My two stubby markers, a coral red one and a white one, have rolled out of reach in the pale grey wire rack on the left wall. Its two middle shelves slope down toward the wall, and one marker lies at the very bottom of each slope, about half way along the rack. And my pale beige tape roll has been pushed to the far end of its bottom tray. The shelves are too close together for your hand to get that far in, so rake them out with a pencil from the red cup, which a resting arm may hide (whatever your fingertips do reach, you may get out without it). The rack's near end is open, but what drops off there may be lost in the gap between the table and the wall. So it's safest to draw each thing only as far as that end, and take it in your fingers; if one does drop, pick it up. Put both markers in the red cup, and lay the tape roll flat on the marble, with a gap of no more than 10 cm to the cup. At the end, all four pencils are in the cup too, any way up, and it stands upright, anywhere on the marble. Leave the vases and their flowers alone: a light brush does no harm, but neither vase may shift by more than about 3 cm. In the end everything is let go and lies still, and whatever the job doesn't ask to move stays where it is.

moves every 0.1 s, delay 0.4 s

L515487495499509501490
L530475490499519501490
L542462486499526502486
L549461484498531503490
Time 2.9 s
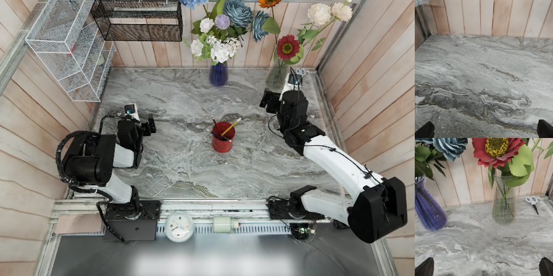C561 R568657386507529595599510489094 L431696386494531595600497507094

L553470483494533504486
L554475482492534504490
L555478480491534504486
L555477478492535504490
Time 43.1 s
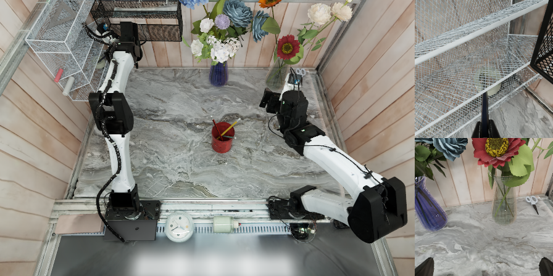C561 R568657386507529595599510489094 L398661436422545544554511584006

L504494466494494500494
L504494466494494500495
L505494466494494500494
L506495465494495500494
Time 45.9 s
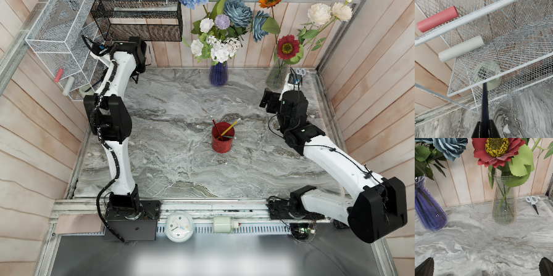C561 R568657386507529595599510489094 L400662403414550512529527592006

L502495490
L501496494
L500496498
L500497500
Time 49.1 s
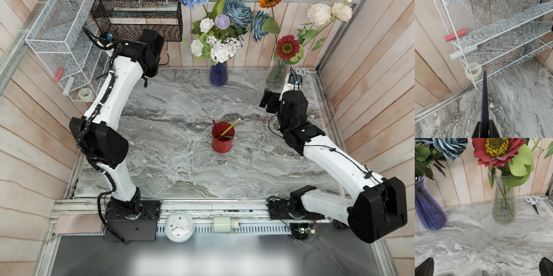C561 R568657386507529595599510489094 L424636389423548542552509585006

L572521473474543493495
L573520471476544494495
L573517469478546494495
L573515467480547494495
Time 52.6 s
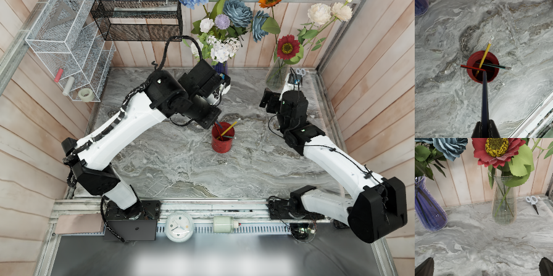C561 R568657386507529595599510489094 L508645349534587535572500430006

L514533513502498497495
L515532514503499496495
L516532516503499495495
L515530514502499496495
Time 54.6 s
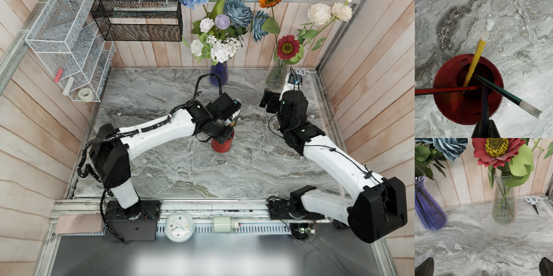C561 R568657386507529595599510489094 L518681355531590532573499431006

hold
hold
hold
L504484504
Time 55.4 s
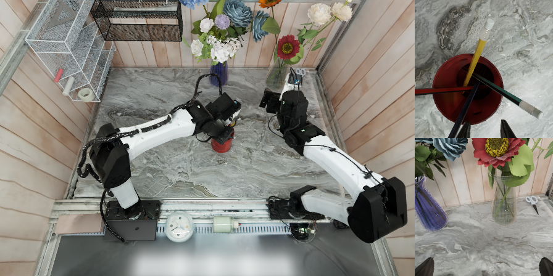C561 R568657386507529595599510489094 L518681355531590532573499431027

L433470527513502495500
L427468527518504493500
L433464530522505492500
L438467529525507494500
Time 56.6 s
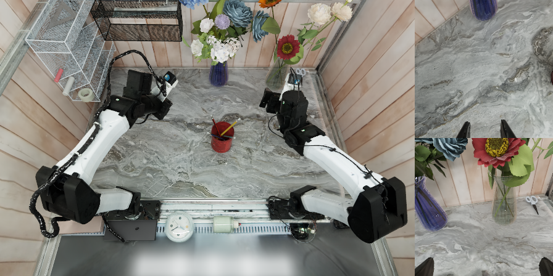C561 R568657386507529595599510489094 L464662379532570564577520440027

L434470502533507524508
L434470500532506527511
L435471499532505530508
L435471499530504535506
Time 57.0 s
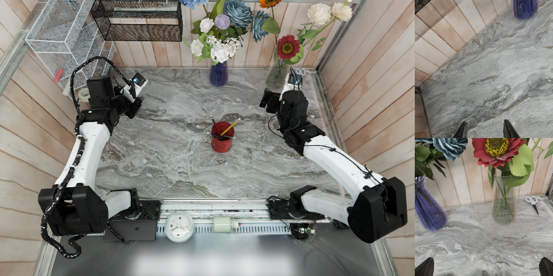C561 R568657386507529595599510489094 L438659383524555580575541449034

L435474499528503538500
L435477499524501542500
L435479497522499544500
L436479497521498546500
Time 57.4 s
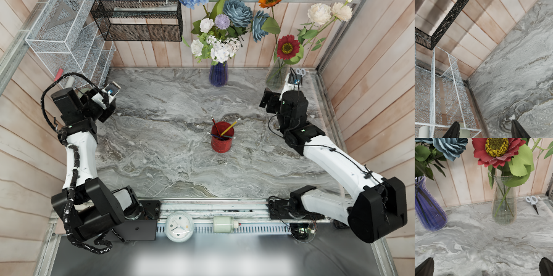C561 R568657386507529595599510489094 L411656382510538592564568465047

L435479497520496547500
L446480503516498537500
L458479508512499528500
L479474509509502519500
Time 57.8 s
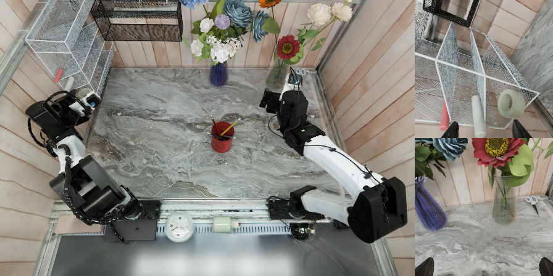C561 R568657386507529595599510489094 L386656381494521598538591483049

L491468507508502515500
L500472503506502511500
L501479501505502507500
L501483501504502505500
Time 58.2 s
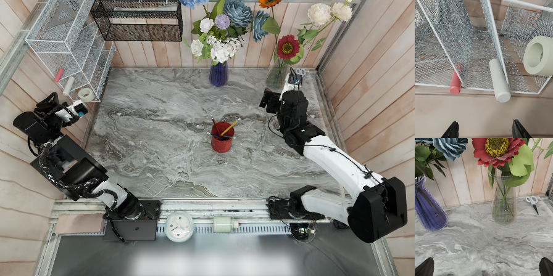C561 R568657386507529595599510489094 L367659382485510598514599493049

L501483501504502505500
L500486501503501504500
L500490500502500503500
L500495500
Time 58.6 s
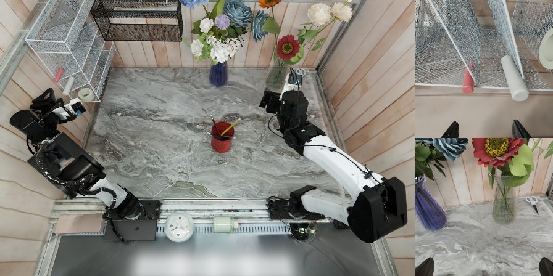C561 R568657386507529595599510489094 L366656383485505599506600496049

L500497499
L500498499
L500498499
L500498499
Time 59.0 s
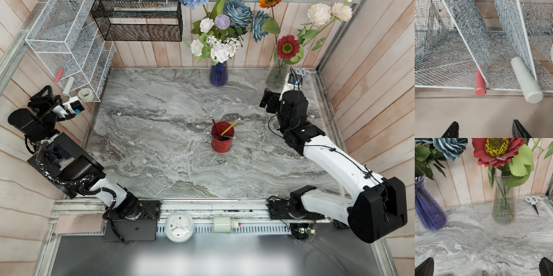C561 R568657386507529595599510489094 L366652383486502599503600499049

L500498500
hold
hold
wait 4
L500501508500502500500
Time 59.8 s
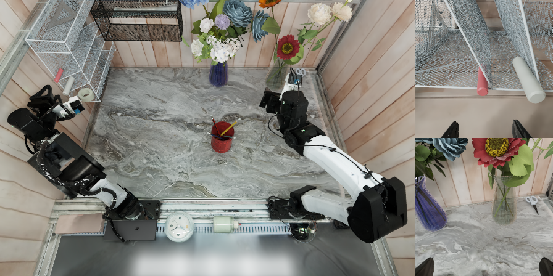C561 R568657386507529595599510489094 L366652383486501599502600499049

L500500516500504500500
L499501523499505500500
L498509527498506499500
L501516527497506498500
L501518523497506497500
L502516521497505497500
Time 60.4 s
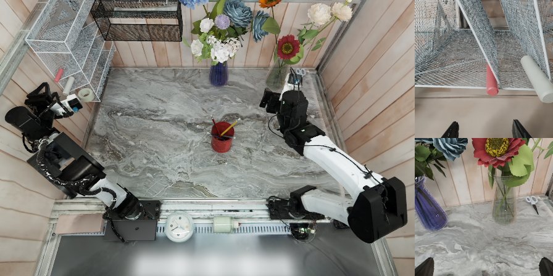C561 R568657386507529595599510489094 L365648384487499599499600501049

L502514520497505497500
L503514515497504497500
L502517510497503496500
L502519507497502496500
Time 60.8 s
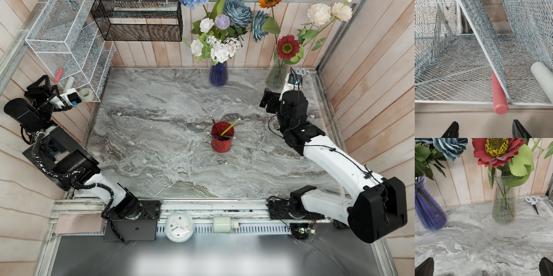C561 R568657386507529595599510489094 L364647391491498600497600502049

L502519507497502496500
L502518506497502496500
L502518506497502496500
L502515505497502497500
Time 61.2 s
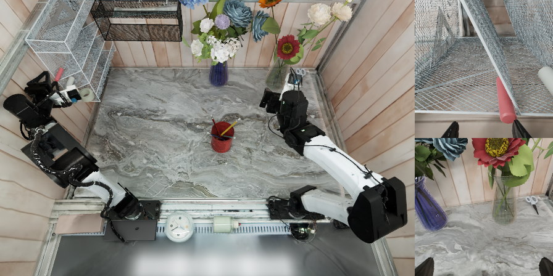C561 R568657386507529595599510489094 L364646394493497600496600502049

L502509503498501498500
L502505501
L501502500
L501502500
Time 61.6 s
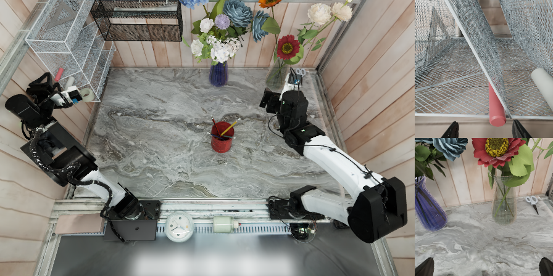C561 R568657386507529595599510489094 L364649395493499600498600501049

L501502500
hold
hold
hold
hold
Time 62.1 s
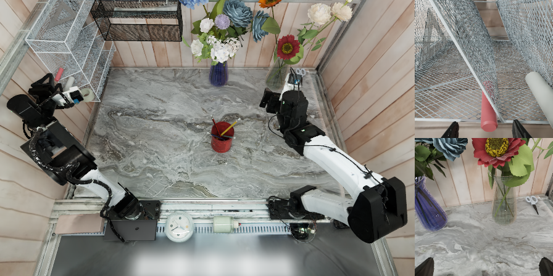C561 R568657386507529595599510489094 L364651395494500600499600500049

L500501499500500500460
L500501499500500500460
L500501499500500500470
L500501499500500500487
L500501499500500500487
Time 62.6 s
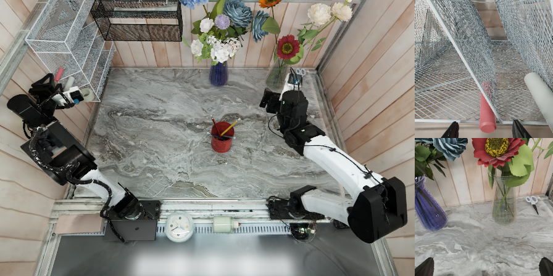C561 R568657386507529595599510489094 L365651395494501600500600499039

L500501499500500500487
L502498492500499500490
L503495484501498501490
L509491471501496501490
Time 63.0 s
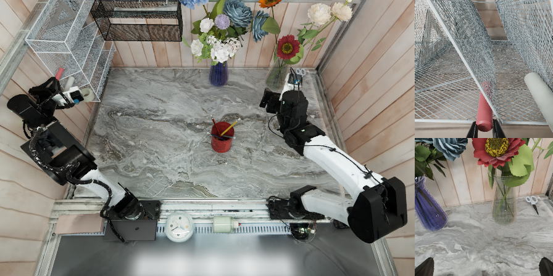C561 R568657386507529595599510489094 L365651395494501600500600499013

L513488460501495501490
L521486457500496498490
L526485460499497495490
L544487475493503483490
L560490486488507471490
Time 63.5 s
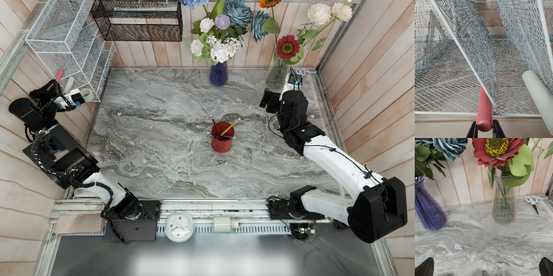C561 R568657386507529595599510489094 L367650391492500600499600500013

L572497496483510461490
L578504501479511456490
L575507504476508457490
L572509505473505459490
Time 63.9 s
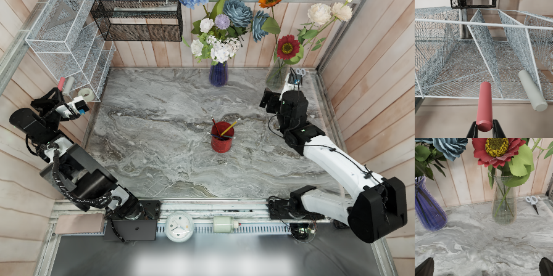C561 R568657386507529595599510489094 L377646379490503599505600498013

L572510508471502464490
L571509510470500468490
L569508510469498473490
L566510510468496477490
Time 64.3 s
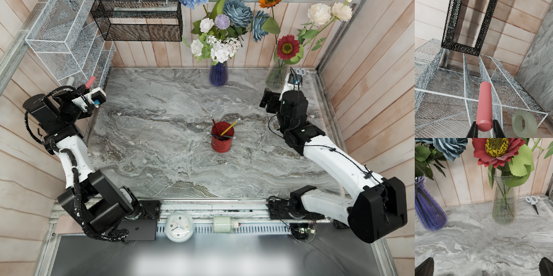C561 R568657386507529595599510489094 L403644380510521597537590476013

L564512505467494481490
L564511499468493485490
L563510490469492489490
L563509485469492493490
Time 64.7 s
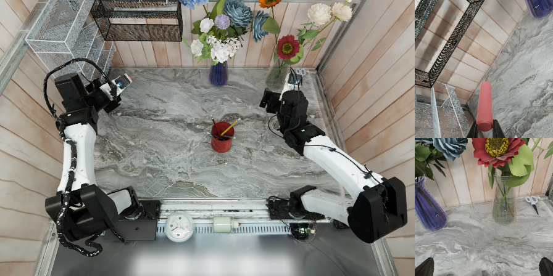C561 R568657386507529595599510489094 L431646385529543586556565448013

L562509481470492496490
L560509479471491499490
L556511476473491503490
L553511475475491505490
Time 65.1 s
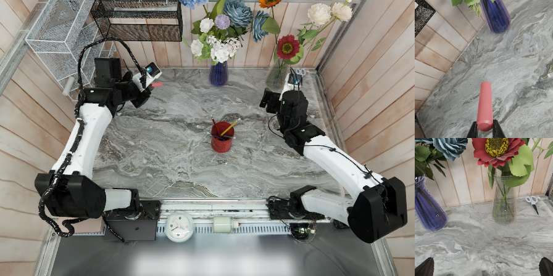C561 R568657386507529595599510489094 L457651385538564567560538430013

L549511473478491509490
L546510472480491511490
L544510471482491513490
L543510471482492514490
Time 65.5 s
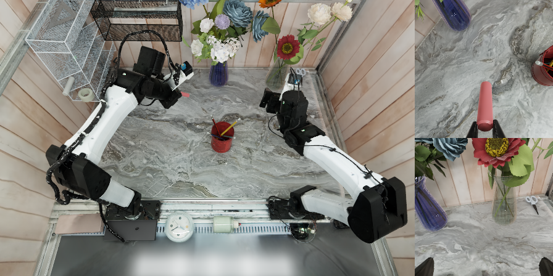C561 R568657386507529595599510489094 L482654378538580546559516421013

L530509476486492513490
L518507481488492511490
L500504487492493509490
L492499494496494506490
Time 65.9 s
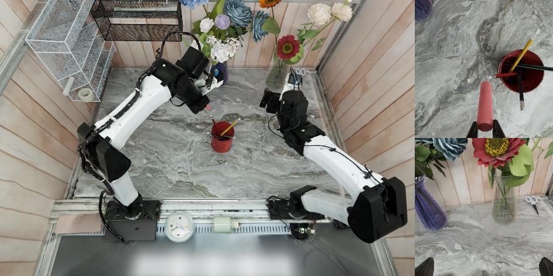C561 R568657386507529595599510489094 L502658369530591528559506419013

L489498497499495504490
L492497499500496502490
L494496500501497502490
L495496500
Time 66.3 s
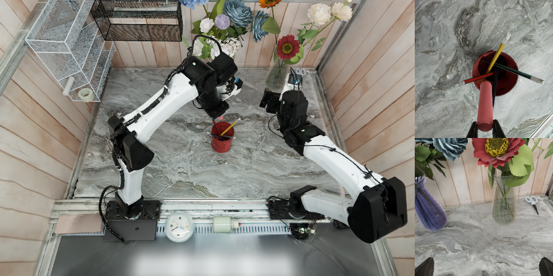C561 R568657386507529595599510489094 L512661363521596518560502420013

L496496500
L497495501
L499496502
L500497501
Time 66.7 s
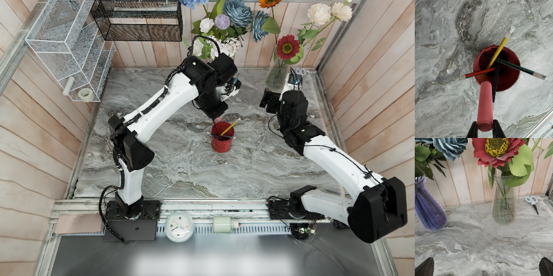C561 R568657386507529595599510489094 L510662363518597518562503422013

L501498501
L501498500
hold
hold
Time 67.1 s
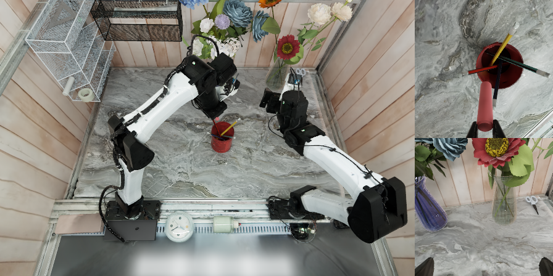C561 R568657386507529595599510489094 L509661363516597518563504423013

hold
hold
L503510499498511500490
L507520497496522501490
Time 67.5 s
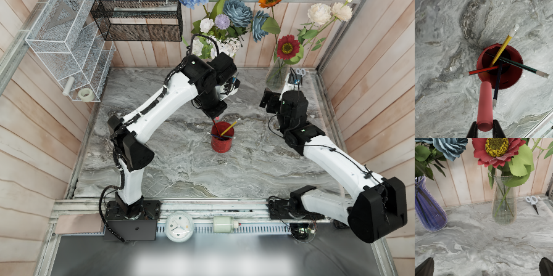C561 R568657386507529595599510489094 L509661363517597519563504423013

L510530496494532502490
L512535497493537502490
L514539498492539502490
L515543497492540502490
L514543496492534501490
L513542496493529500490
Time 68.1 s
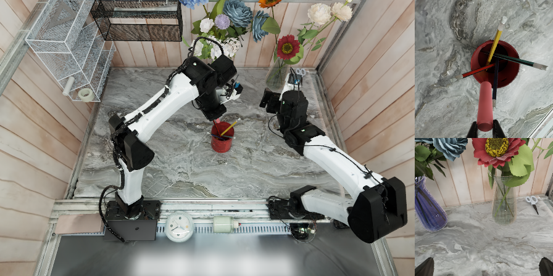C561 R568657386507529595599510489094 L510664362518597514548504412013

L512540497495519499490
L513540498496512499490
L513541498497507499490
L515541498497504498490
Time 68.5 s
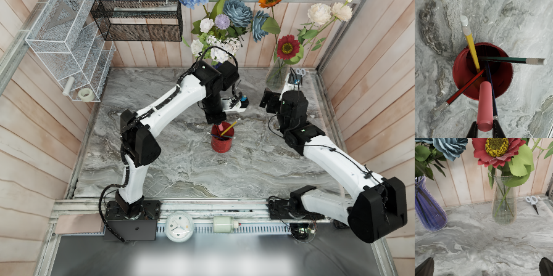C561 R568657386507529595599510489094 L514674361517599502516499401013

L515540498497503498490
L516538497497503498490
L515534497498503498490
L513531496497502498490
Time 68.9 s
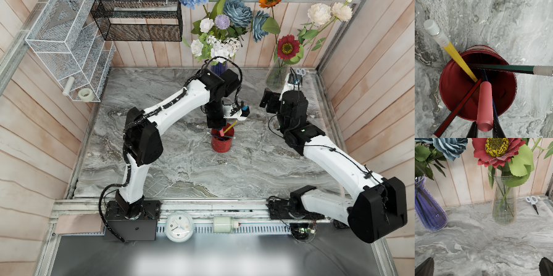C561 R568657386507529595599510489094 L515684361516599498506497400013

L510530495497502499490
L510530495497501499490
L507525494496501500490
L506520494496501500490
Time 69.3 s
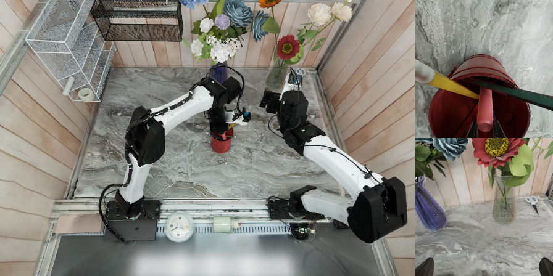C561 R568657386507529595599510489094 L518692361517599499504498400013

L504516495496501500490
L503513494496501500490
L502513494496501500490
L502513494496500500490
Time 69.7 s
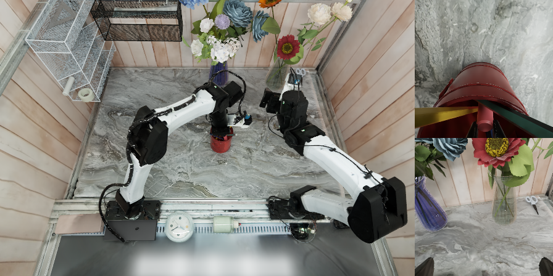C561 R568657386507529595599510489094 L520696362518598499504498400013

L502512494496500500490
L501509495497500500490
L501504497
L501500498
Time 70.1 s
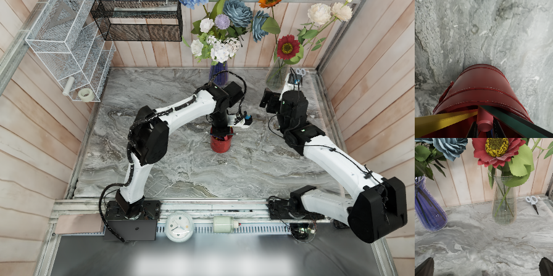C561 R568657386507529595599510489094 L520697362518598499504498400013

hold
hold
hold
hold
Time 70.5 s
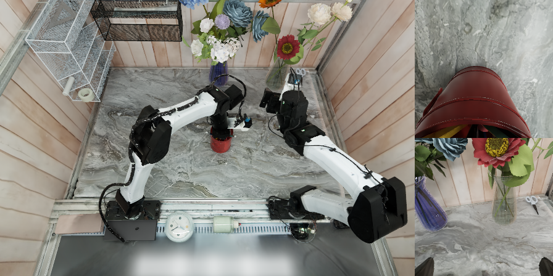C561 R568657386507529595599510489094 L521700360518598496504495400013

L499499500500500500514
L499499500500500500510
L499499500500500500508
hold
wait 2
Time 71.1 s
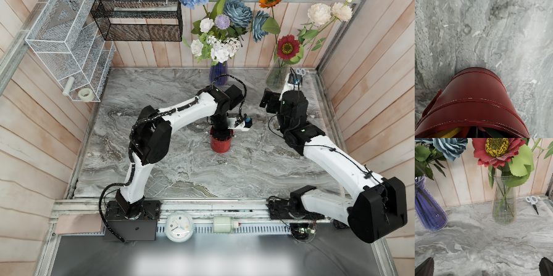C561 R568657386507529595599510489094 L521700360518598495504495400019

L496486501
L493474501
L488454501
L485437502
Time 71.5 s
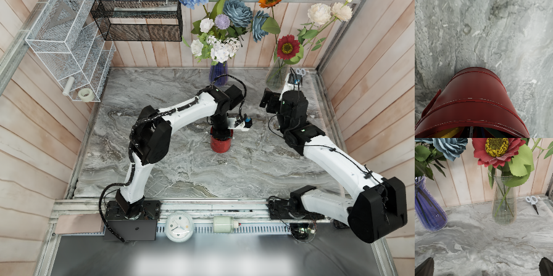C561 R568657386507529595599510489094 L521700360518598495504495400023

L475431507504500497500
L463432509505498496500
L444448518510495491500
L433461527515493486500
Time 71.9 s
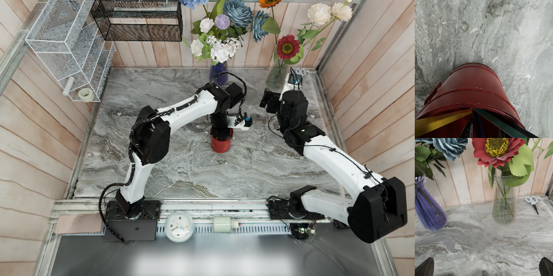C561 R568657386507529595599510489094 L520695360517598494504493400023

L426473533520491483500
L432476542525491480500
L439476545529494481500
L441475545532495483500
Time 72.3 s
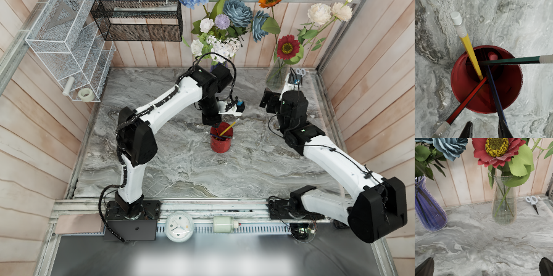C561 R568657386507529595599510489094 L508679364523597500509498400023

L439475541534496487500
L436473538536496490500
L434472534537497493500
L432471532538497496500
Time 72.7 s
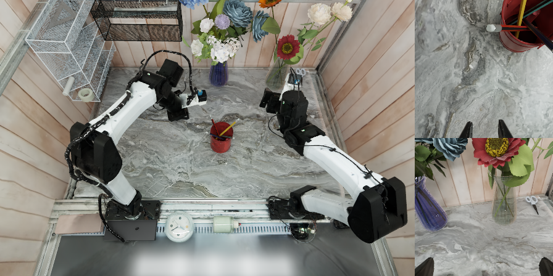C561 R568657386507529595599510489094 L481676372535591521525512404023

L431472525538497501505
L430472520538497504505
L428471511538497509512
L427470506539497512510
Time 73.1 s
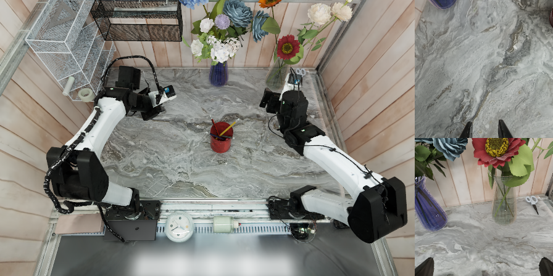C561 R568657386507529595599510489094 L457674381540578548538533414023

L426471502538497517515
L426471500537496520510
L426471500536496524508
L426471499535495528500
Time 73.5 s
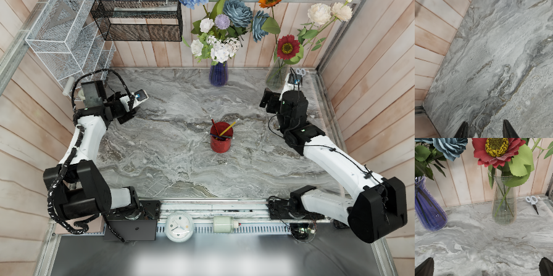C561 R568657386507529595599510489094 L432672383532562572547556431034

L426474501533494532500
L425477502530492535500
L425477502529491538500
L425474502528490540500
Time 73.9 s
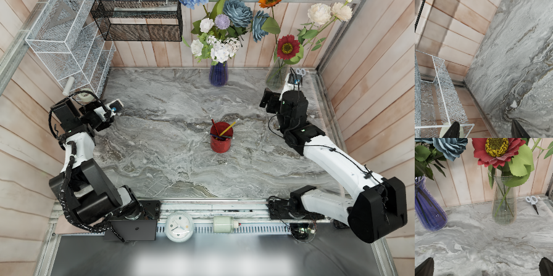C561 R568657386507529595599510489094 L406671381515542589544578456048

L436473506523492533500
L447472509517494527500
L467466509513497521500
L480465506511498517500
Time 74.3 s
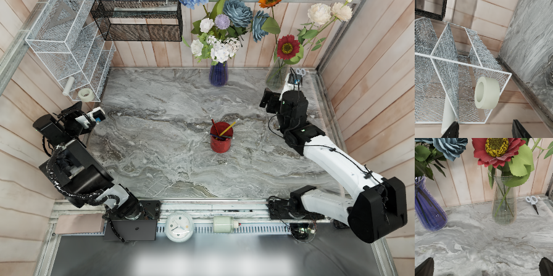C561 R568657386507529595599510489094 L382673381497522597527594479049

L489474502508499512500
L492483501505499508500
L491486500504498506500
L491487500503498505500
